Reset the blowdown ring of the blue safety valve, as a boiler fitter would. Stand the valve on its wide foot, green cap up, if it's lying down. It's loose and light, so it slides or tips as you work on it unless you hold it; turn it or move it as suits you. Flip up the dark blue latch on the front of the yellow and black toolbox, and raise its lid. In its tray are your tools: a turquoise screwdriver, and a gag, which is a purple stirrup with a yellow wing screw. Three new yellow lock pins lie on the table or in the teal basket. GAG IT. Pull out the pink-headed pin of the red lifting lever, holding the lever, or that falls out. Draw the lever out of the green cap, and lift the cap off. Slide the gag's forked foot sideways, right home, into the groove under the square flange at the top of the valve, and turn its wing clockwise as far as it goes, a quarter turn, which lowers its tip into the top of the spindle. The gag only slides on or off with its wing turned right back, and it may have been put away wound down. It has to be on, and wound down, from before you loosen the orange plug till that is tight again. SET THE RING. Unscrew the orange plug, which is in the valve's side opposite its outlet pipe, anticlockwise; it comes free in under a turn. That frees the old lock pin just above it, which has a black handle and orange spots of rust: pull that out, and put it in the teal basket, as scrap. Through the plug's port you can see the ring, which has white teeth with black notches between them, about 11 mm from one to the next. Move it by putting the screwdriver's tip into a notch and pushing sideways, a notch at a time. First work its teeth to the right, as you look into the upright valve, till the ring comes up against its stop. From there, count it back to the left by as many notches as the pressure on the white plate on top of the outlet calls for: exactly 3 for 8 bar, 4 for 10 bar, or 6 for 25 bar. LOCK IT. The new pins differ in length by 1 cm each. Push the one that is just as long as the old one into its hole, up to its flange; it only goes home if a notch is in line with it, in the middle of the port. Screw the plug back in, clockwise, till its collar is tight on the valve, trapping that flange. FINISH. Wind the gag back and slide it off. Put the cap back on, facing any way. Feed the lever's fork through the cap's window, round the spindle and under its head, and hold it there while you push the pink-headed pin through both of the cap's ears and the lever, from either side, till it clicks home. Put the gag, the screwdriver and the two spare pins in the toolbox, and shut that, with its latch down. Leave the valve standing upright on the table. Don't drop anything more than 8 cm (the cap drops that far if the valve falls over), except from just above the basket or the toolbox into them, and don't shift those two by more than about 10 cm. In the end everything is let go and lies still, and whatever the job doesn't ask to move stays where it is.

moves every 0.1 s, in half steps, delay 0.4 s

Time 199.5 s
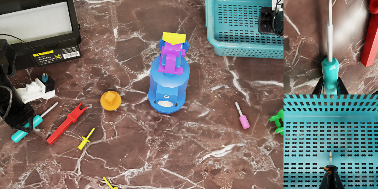C566 R584702392504587549600500492009 L420711321513596474567472431021

R501504497
R499504498
hold
hold
R501502497
R501504497
R501504497
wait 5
R500502500500500500526 L498500501500500500516
R500500500500500500526 L498500501500500500516
R500500500500500500520 L498500501500500500514
hold
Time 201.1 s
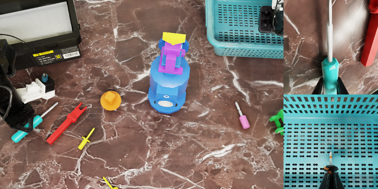C566 R584701392504587549600500492009 L420711321513596473567472431021

R498464479 L501486502
R497428457 L501472502
R495404444 L501472502
R495370444 L498478501
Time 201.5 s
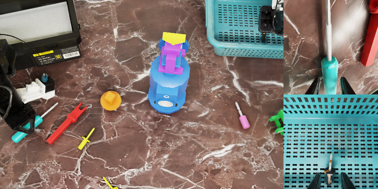C566 R584701392504587549600500492033 L420711321513596473567472431035

R497382466508500498500 L496466495521498488500
R498418479506500499500 L493448495539494475500
R469446473502476499500 L493444495560492462500
R437450466500452500500 L493448508572492456500
